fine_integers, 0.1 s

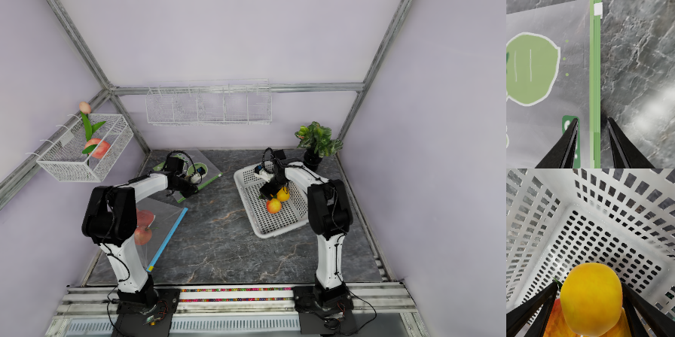R 418 -137 47, 12 34 -93, 78 -61 -12, 89. L 453 231 24, 39 -21 -90, -74 -65 -16, 36. Camera -52 -61 791, 64 -1 -77, -2 -100 0
41832,-13667,4718,-25794,-12284,-3830,8892,45323,23073,2376,27428,-12974,7043,3635

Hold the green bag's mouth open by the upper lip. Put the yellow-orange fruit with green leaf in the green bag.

42069,-13869,4409,-25944,-12289,-3944,7898,45820,22967,2392,27496,-13050,7114,2648
